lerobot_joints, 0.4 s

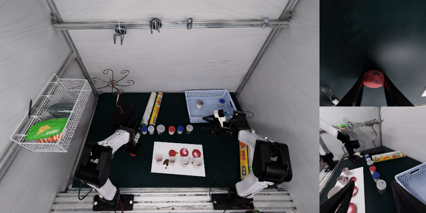R joints -9 97 51 6 -80 -31, 367 -194 170, 28 95 -11, 94 -30 -17, 79. L joints -16 96 55 -47 0 0, 265 230 13, 0 0 -100, -27 -96 0, 42. Camera -83 62 905, 62 0 -78, -1 -100 -1
{"right_j1.pos": -9.4, "right_j2.pos": 97.4, "right_j3.pos": 50.8, "right_j4.pos": 5.8, "right_j5.pos": -80.3, "right_j6.pos": -31.1, "right_grip.pos": 84, "left_j1.pos": -16.2, "left_j2.pos": 96.1, "left_j3.pos": 54.7, "left_j4.pos": -47.5, "left_j5.pos": -0.2, "left_j6.pos": -0.2, "left_grip.pos": 45}

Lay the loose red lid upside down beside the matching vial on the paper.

{"right_j1.pos": 7.2, "right_j2.pos": 94.7, "right_j3.pos": 45.3, "right_j4.pos": 21.0, "right_j5.pos": -76.8, "right_j6.pos": 25.9, "right_grip.pos": 85, "left_j1.pos": -16.4, "left_j2.pos": 94.8, "left_j3.pos": 56.7, "left_j4.pos": -51.0, "left_j5.pos": -0.3, "left_j6.pos": -0.4, "left_grip.pos": 36}
